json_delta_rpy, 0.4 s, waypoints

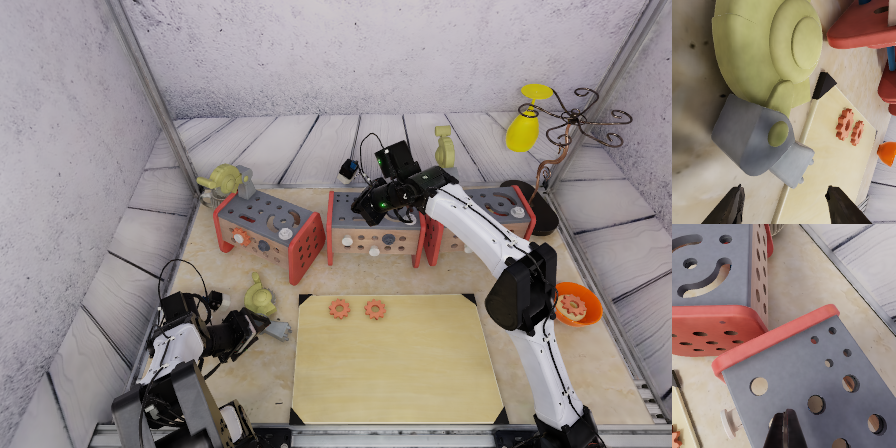R 479 68 195, 37 59 -71, 85 -52 1, 0. L 225 293 60, 48 -56 -68, 33 -60 73, 51. Camera -125 94 848, 65 2 -76, 1 -100 -2

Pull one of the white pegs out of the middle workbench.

{"right": {"position": {"x": -0.4, "y": -4.6, "z": -15.4}, "rotation": {"roll": -1.9, "pitch": 1.8, "yaw": -1.1}}, "left": {"position": {"x": 6.9, "y": 3.1, "z": 33.6}, "rotation": {"roll": 18.1, "pitch": 0.8, "yaw": -9.4}, "grip": 0.59}}
